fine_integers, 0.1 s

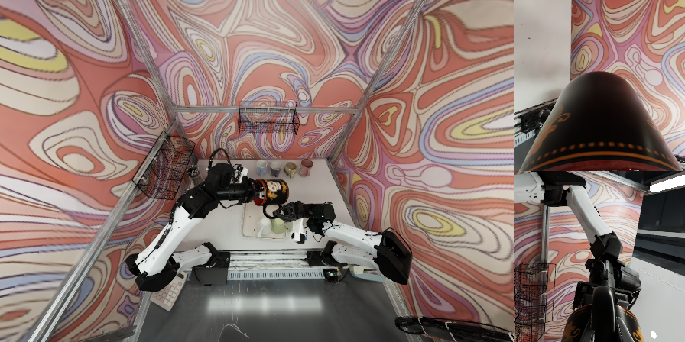R 99 -10 382, -24 90 37, -14 -41 90, 16. L 181 44 418, 28 -88 -38, 10 -37 92, 30. Camera -121 71 903, 63 -1 -77, -1 -100 1
9931,-1005,38173,4330,-17014,-25892,1551,18071,4373,41814,19489,2859,2141,3035

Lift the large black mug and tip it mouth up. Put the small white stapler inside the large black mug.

9977,-988,38206,4306,-17017,-25900,44,17975,4377,41798,19496,2791,2097,5020
